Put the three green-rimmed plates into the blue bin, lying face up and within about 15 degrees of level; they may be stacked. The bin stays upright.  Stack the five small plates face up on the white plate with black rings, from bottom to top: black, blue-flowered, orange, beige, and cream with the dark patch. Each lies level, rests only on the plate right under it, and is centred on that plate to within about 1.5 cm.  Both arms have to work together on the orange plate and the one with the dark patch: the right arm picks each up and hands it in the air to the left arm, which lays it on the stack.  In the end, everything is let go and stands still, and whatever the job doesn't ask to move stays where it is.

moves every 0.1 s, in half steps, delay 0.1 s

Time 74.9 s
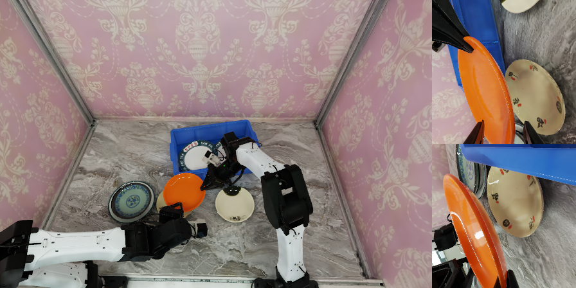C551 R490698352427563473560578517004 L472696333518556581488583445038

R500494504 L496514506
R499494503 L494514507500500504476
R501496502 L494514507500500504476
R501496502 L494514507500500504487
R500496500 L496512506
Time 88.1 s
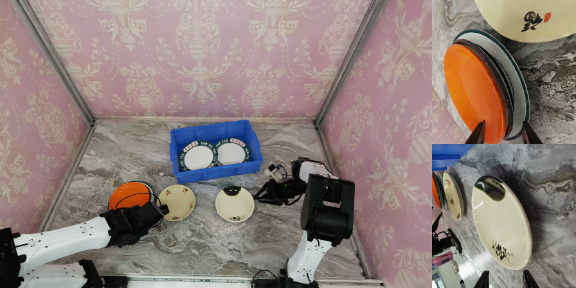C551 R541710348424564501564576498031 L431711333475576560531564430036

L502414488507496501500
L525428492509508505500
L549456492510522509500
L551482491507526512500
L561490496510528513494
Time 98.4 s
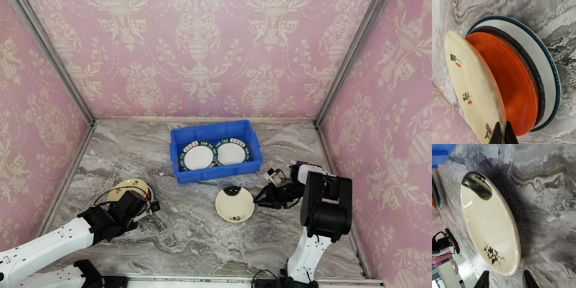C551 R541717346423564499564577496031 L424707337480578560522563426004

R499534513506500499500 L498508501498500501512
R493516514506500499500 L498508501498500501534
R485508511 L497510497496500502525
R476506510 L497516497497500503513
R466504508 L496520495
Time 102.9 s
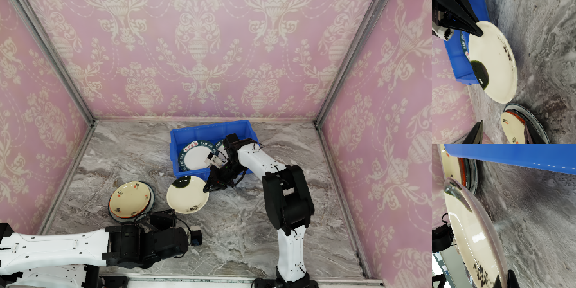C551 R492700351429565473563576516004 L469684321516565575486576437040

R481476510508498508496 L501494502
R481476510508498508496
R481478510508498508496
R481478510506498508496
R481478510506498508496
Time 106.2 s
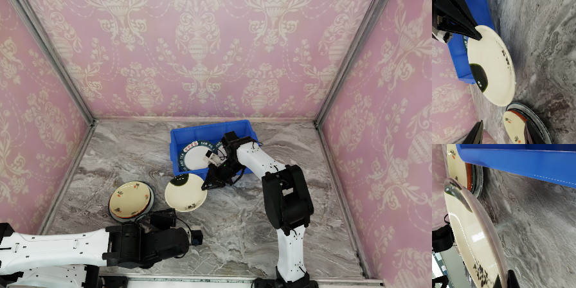C551 R491698352428565474562576518004 L469683322515564576485577438040

R494494502
R496494502
R496494502
R496494500
R496494502
R496494502
R496494500
R496494500
R496494502
R496494500
R497494499
R498494501
R498494501
R496494500
R497494499
R498494501
R497494499
R498494501
R498494501
R497494499
R498494501
R498494501 L504516509
R497494499 L508532518504500498500
R497494499 L510546528506500498500
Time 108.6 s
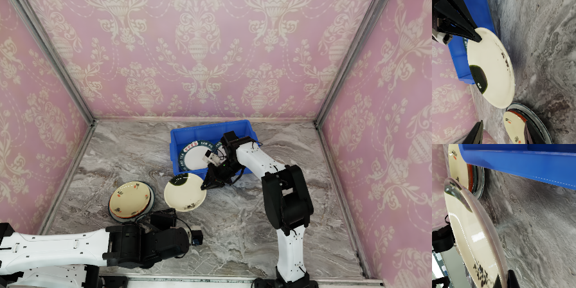C551 R490698353428564474562576518004 L470684322516563576485577438040

R498494501 L508556534506500498500
R497494499 L507538527506500498500
R497494499 L510526528504500494500
R498494501 L510520528502500495500
R497494499 L506524530
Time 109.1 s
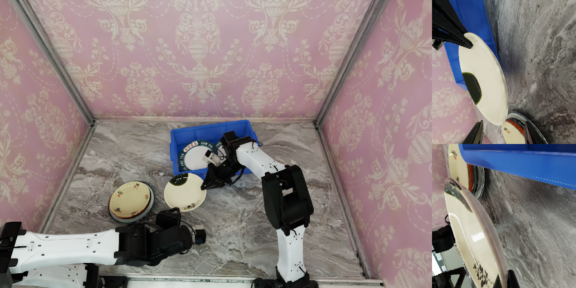C551 R490698353428564474562576518004 L471691326516561577485579440040

R497494499 L506524524
R498494501 L503524518
R498494501 L503524516
R497494499 L501524517
R497494499 L501524513
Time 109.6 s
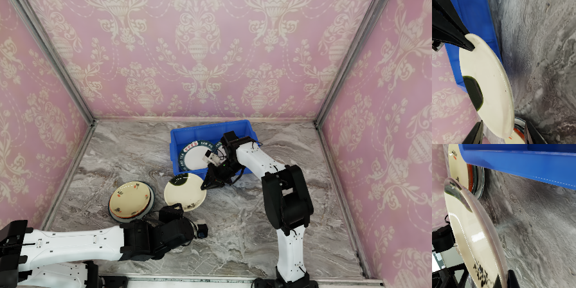C551 R490698353428564474562576518004 L472693330516560578486580441040

R498494501 L501522513
R498494501 L500520511
R497494499 L498520510
R497494499 L496518506
R497494499 L497516503
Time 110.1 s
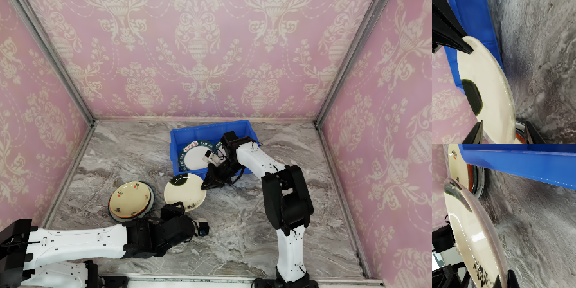C551 R490698353428564474562576518004 L473694332516560578486580441040

R498494501 L496516502
R498494501 L494516502
R497494499 L494514502497500499474
R498494501 L494514502497500499474
R497494499 L494514502497500499486
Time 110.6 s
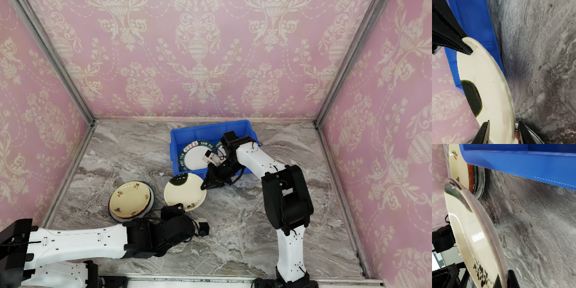C551 R490698353428564474562577518004 L473695332516561578485580441021

R499496498 L497510503
R499496498 L497510503
R499496498 L497508503
R499496498 L497508503499500498486
R499496498 L497508503497500499486
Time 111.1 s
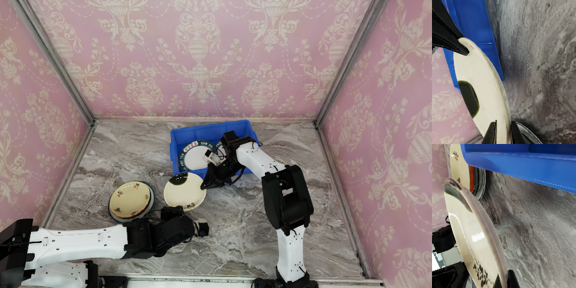C551 R490698353427564475561577518004 L473696332516561578485579441009

R500496496 L499502507501500497495
R500498496 L500502504
R500498496 L500502504
R502498495 L500502504
R502496495 L500502504
R502496495 L500502504
R501496493
R501496493
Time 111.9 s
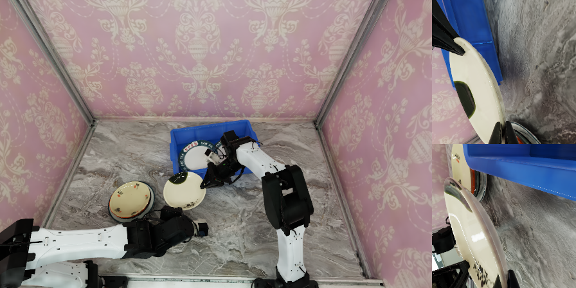C551 R489698354427564476561577519004 L472696332516561578486579441005

R501496493
R501496491
R501496491
R501496491
R502496490
R502496490
R502496490
R502496490
R502496490
R502496490
R502496490
R501496491
R501496491
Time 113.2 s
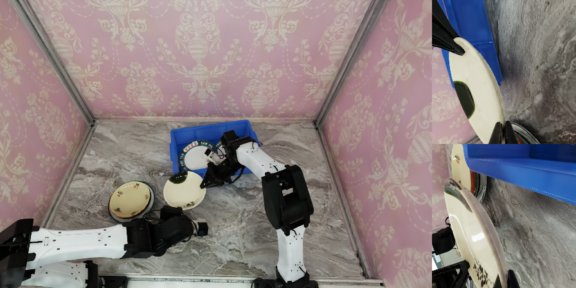C551 R490698354427564476561577519004 L472696332517561578486579441004

R501496491
R501496491
R501496491
R501496491
R501496493
R501496491
R501498493
R501498493498498501516
R501496493498498501516
R499496494498498501513
R501502506506500499500
R501504513510500498500
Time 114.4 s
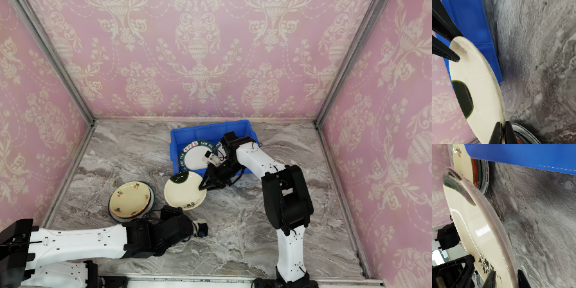C551 R489697351426562472560579515020 L473696332517561577484579441004

R500504515511500500500
R500504515511500500514
R500504515511500500514
R502506514512500497507
R503506516512500497500
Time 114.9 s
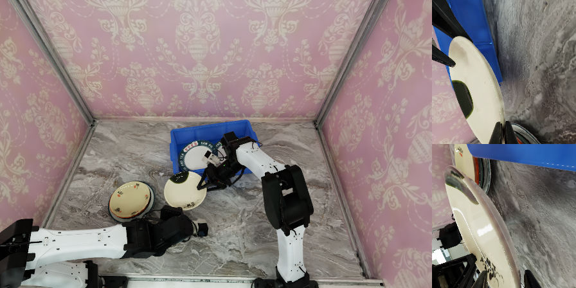C551 R489697351426561472559579515034 L473696332517561577485579441004

R502506514512500497500
R504508514511500495500
R512500517511500495500
R521492519511500495500
R540476527512500497500 L495496489
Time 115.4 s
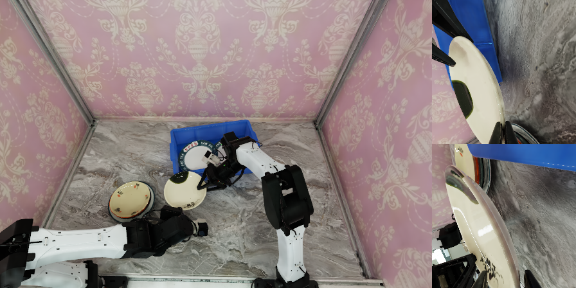C551 R489696351426561471559579515034 L473696332517561577486579440004

R554460534512500497500 L493494479
R569464518512502497500 L465482484496488502496
R577478493511500495500 L438470498494476502496
R575494468507498495500 L420460510494468502496
R577498456507498495500 L412462518494462501496
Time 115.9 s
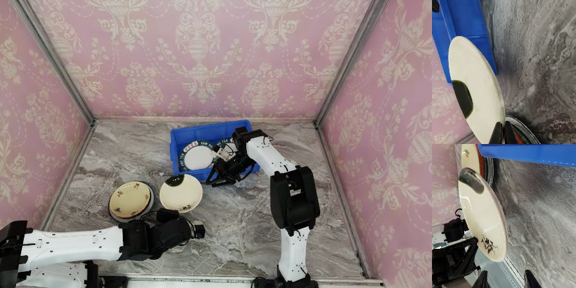C551 R498690351425561473558580516034 L468695330513564576488577437004

R581502456507498495500 L402474520493458503496
R575504461507498495500 L409484517493462503496
R567506469508496492500 L408498513491464504496
R559508470508496492500 L408506513493464503496
R552512474505496491500 L414510513492466501496
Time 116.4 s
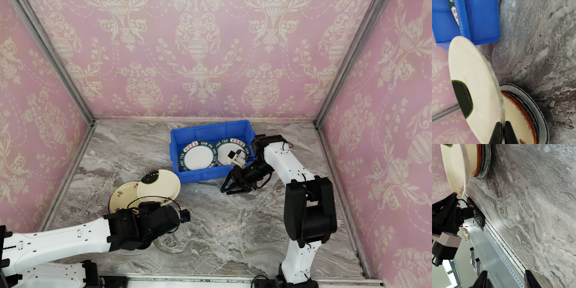C551 R510687343424559475557580516034 L453692334495567574505574433004

R548514480504496489500 L410524508488466503496
R539516485504496489500 L411534505486468504496
R536518487504496489500 L418538500486470502496
R531520491502496488500 L442530497487480501496
R526520495503496488500 L456530495489486500496
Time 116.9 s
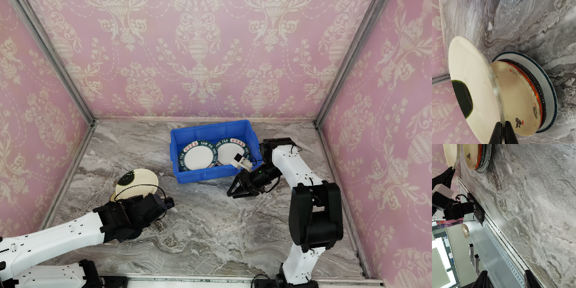C551 R515686339423558475556581518034 L437695338479570569522572434004

R523520499503496488500 L465530495489488500496
R522520499502498488500 L465532495491488499496
R522520499501498487500 L472528497493490499496
R522520501501498487500 L480524498493494499496
R522520501501498487500 L486518497495496498496
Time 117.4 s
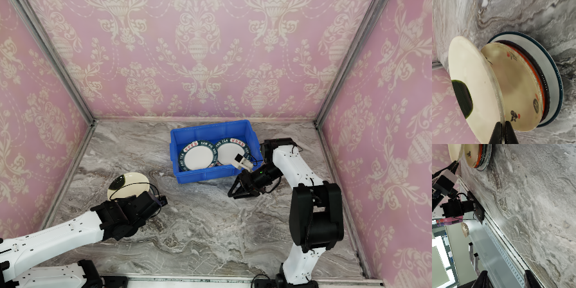C551 R516686339423558474555581518034 L430699338473572564527570434004

R520520502501498487500 L490518498495498498496
R520520502503500488500 L491520495495498498496
R521520504503500488500 L491524495493498499496
R521520504503500488500 L491524495494498501496
R521522504503500488500 L494520496
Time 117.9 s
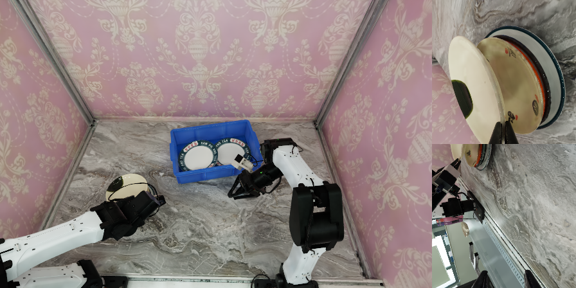C551 R516686338423558474556581518034 L428702339472572563530569434004

R521522504503500488500 L496516495
R521522504503500488500 L496514495
R520520507503500488500 L496514495494500501496
R520520507503500488500 L495514493494500501496
R518518506502498488500 L495514493494500501496
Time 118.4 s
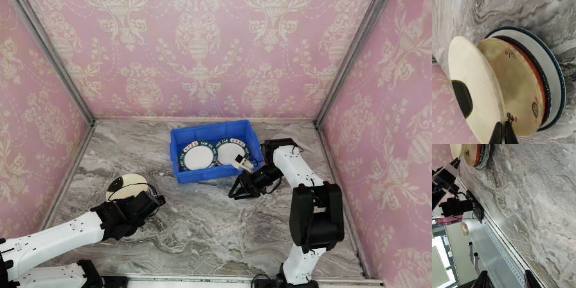C551 R516686338424559474556581518034 L428702339472572563531569435004

R515518504502498490500 L495514493493500503496
R515516504502498490500 L495514493494500502496
R513516505502498490500 L495514493494500502496
R513516505502498490500 L495512493494500502496
R513516505503498492500 L495512493493500503496
R513514505503498492500 L495512493493500503496
R513514505503498492500 L495512493494500502496
R513514505501500493500 L495512493494500502496
R513514505501500493500 L495512493494500502496
R513514505503500492500 L495512493494502502496
R513514505501500493500 L495512493494502502496
R513514505501500493500 L496510495494502502496
R513514505503498492500 L497508497
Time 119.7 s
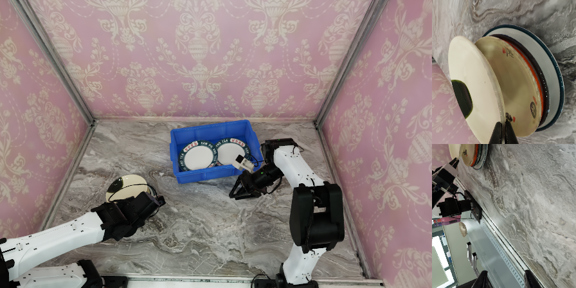C551 R517686338424560474557580518034 L428703338472573563531569434004

R511514504503498492500 L497506497
R511514504501498493500 L497506497494502502496
R511514504501498491500 L498506494494502502496
R512514503501498491500 L498506494494502502496
R512514503501498493500 L498506494494502502496
R511514504501498493500 L498506494494502502496
R511514504501498491500 L497518493494502502496
R511514504501500491500 L496528491
R511514504501500491500 L496530491
R512514503501500491500 L499524494
R513514505501500491500 L504512500499500498514
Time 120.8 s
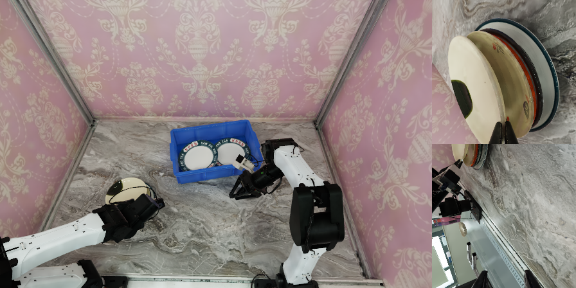C551 R517686338424560474557580519034 L427706337471574561530568433004

R511514504501500491500 L505506502499500498512
R511514504501500491500 L504506500499500498509
R512514503501500491500 L502506499
R511514504501500491500 L502506499
R511514504501500491500 L501506497
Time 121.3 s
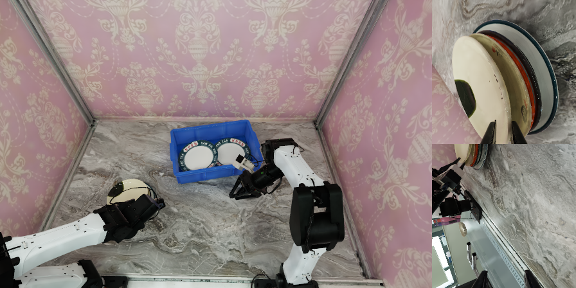C551 R517686338424560474557580519034 L427707338471573561530568433015

R512514503501500491500 L501506497498502501521
R512514503501500491500 L501508497498502501521
R511514504501500491500 L500514496498502501511
R511514504501500491500 L500518496
R511514504501500491500 L501520491
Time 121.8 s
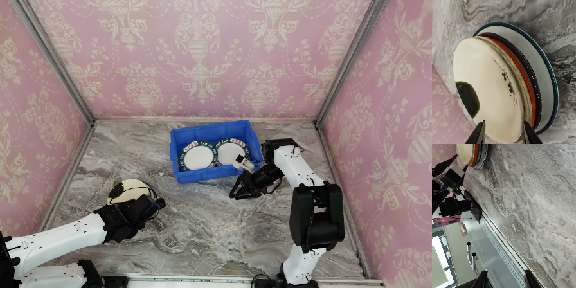C551 R517686338424560474557580519034 L427707338472573562531568434036

R511514504501500491500 L503516488
R512514503501500491500 L508510479
R511514504501500493500 L513504470
R509510505 L511490465
R507508506 L505472465498496505500
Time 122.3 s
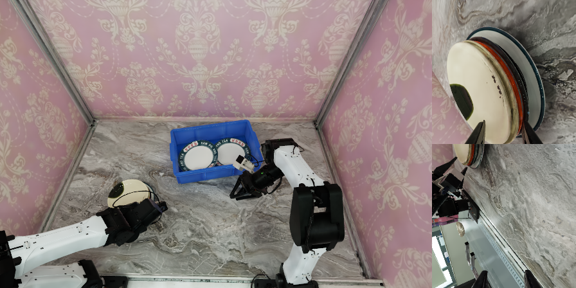C551 R517687338426562474559579519034 L430709335474574562530567433036

R506508504 L500442474500494504500
R506508504 L498420481502494504500
R506508504 L500416465500496504500
R506508504 L504420444499496507500
R506508504 L500438435498496510500
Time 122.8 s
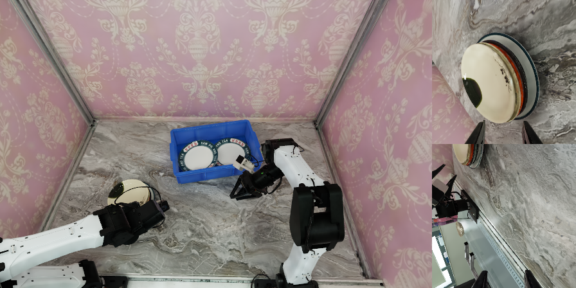C551 R518687338426562474559579519034 L434697331476574562532567433036

R504506505 L492450440498494512500
R503506501 L481464456497490514500
R501504502 L480472467499492513500
L479480481500492511500
L480486489500496511500
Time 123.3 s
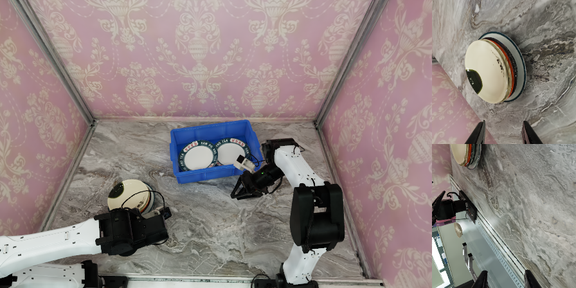C551 R518688339426563475560578520034 L438689322476575561533566432036

L482490494500496511500
L488490497501498508500
L490490498501500508500
L491490499501500508500
L491490499501502508500
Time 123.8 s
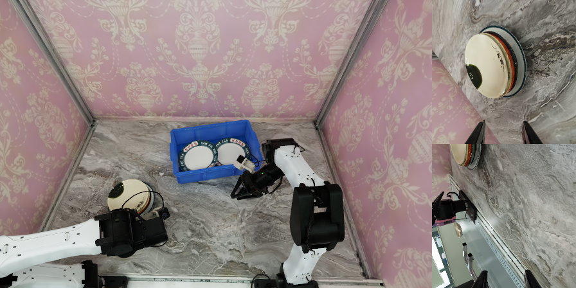C551 R518688339426563475560578520034 L436689321474575561534566433036

L491490499501502508500
L491490499501502508500
L491490499501502508500
L491490499501502508500
L493492499501502508500
L496494500501500506500
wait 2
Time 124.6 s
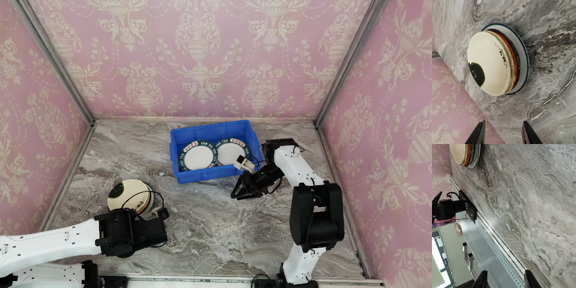C551 R518688339426563475560578519034 L436688321472574561531567433036

hold
hold
hold
hold
hold
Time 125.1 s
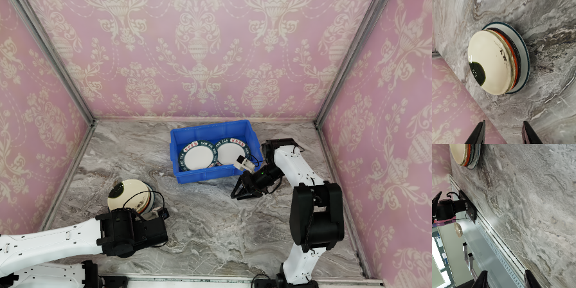C551 R518688339426563475560578519034 L435688321471574561531567433036

hold
hold
hold
hold
hold
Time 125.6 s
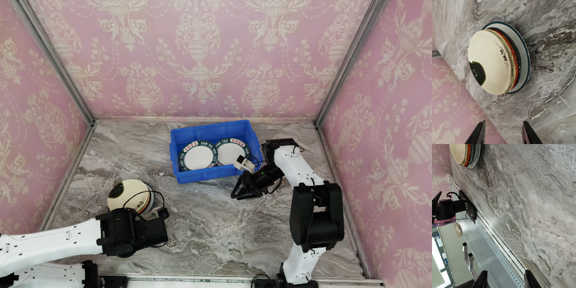C551 R518688339426563475560578519034 L435688321471574561531567433036

hold
hold
hold
hold
hold
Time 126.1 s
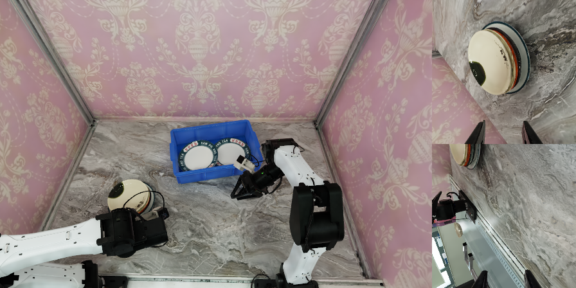C551 R518688339426563475560578519034 L435688321471574561531567433036

hold
hold
hold
hold
hold
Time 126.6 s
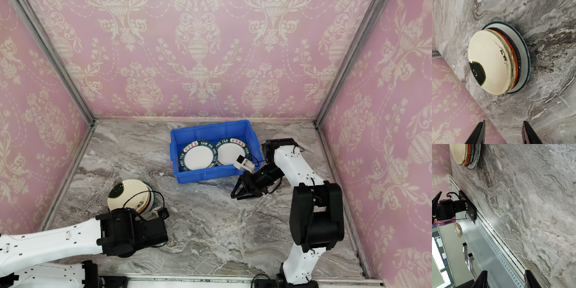C551 R518688339426563475560578519034 L435688321471574561531567433036

done
